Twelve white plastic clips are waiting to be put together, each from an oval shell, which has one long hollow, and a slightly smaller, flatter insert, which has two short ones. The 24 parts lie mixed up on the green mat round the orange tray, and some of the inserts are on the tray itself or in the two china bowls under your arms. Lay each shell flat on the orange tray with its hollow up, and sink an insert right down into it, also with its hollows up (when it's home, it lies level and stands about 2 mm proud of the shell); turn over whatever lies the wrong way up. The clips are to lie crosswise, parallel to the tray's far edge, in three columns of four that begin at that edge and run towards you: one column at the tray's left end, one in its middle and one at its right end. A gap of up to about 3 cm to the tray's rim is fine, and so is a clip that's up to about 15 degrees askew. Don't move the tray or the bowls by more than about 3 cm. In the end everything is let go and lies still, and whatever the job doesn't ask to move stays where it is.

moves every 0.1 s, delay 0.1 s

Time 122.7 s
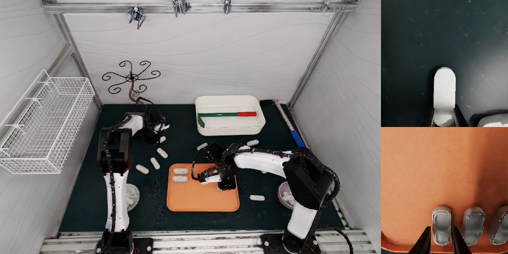C549 R540711344502600499501501600027 L460715406529594518563496422023

R499475500499503505500 L500457508503499496500
R497470500497505509500 L502451511505499492500
R497466500496507513500 L505450510505498489500
R494465499494509518525 L507455504504497485500
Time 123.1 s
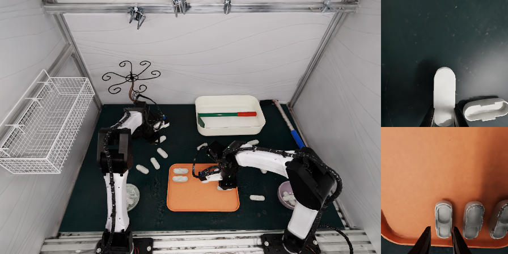C549 R540707344498600496504504600027 L462708405533593516562491422023

R493466498493511522525 L509460500502497482500
R491468496491512524514 L514465492501496480500
R491470494490512524500 L519469487501497478500
R490472491489511524500 L524471479501497478500
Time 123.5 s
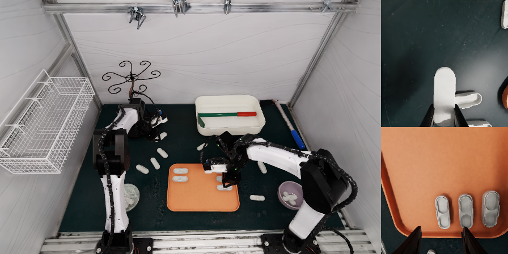C549 R539700345478597491515513598051 L464701400547587513563477426023

R489472491489511524500 L527469478502497478500
R490476493492508520500 L521472489504497483500
R489475494493508519500 L522470492506497484500
R489475494493508520500 L524471490506497483500
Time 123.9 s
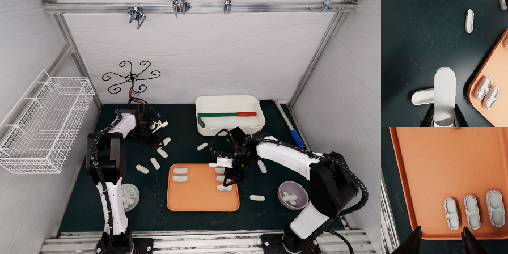C549 R539695344461591484522526594051 L470696390560579510561463430023

R491476495494507518500 L523475488505498485500
R491474496494508520500 L526472486506498484500
R490472497494509521500 L528470487506498483500
R491474497495508519500 L525472488506498484500
